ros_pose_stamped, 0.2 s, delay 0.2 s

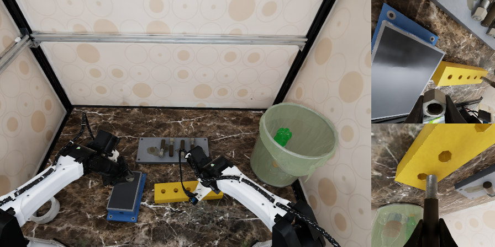R 279 -193 122, 44 -25 -86, 66 74 12, 20. L 268 133 131, 15 -44 -89, 41 -79 46, 26. Camera -99 -63 881, 65 -2 -76, 1 -100 3
right_pose: {position: {x: 0.2790, y: -0.1931, z: 0.1221}, orientation: {x: 0.356, y: 0.897, z: -0.035, w: 0.259}}
right_gripper: {position: 0.0200}
left_pose: {position: {x: 0.2676, y: 0.1325, z: 0.1314}, orientation: {x: 0.945, y: 0.223, z: 0.023, w: 0.237}}
left_gripper: {position: 0.0259}

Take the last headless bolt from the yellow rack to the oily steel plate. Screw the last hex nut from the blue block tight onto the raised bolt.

right_pose: {position: {x: 0.3125, y: -0.1572, z: 0.1650}, orientation: {x: 0.393, y: 0.875, z: 0.170, w: 0.228}}
right_gripper: {position: 0.0146}
left_pose: {position: {x: 0.2844, y: 0.1127, z: 0.1615}, orientation: {x: 0.888, y: 0.260, z: 0.035, w: 0.378}}
left_gripper: {position: 0.0195}
